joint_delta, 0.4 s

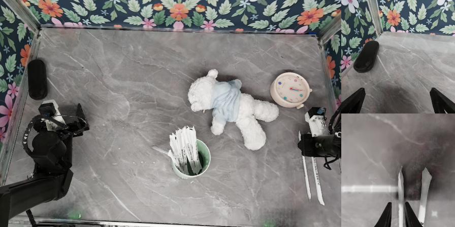R joints -25 100 57 -38 -5 -24, 300 -432 24, 17 0 -99, 0 -100 0, 20. L joints 1 94 16 61 -15 -1, 374 354 90, 92 26 -29, 25 -97 -6, 96. Camera 156 0 762, 31 2 -95, 4 -100 -1

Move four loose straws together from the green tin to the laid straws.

R497477523456494494501
